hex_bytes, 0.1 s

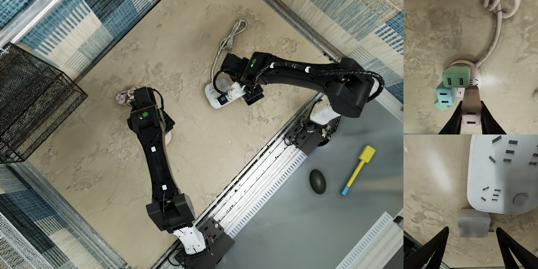R 156 964 243, 1 100 -1, -52 1 85, 80. L -144 920 89, 0 100 -2, 73 2 68, 26. Camera 1011, 0 100 8, 100 0 0

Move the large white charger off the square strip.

7FD7FD8428008008001B37FF7FB81380E7FB800FFF
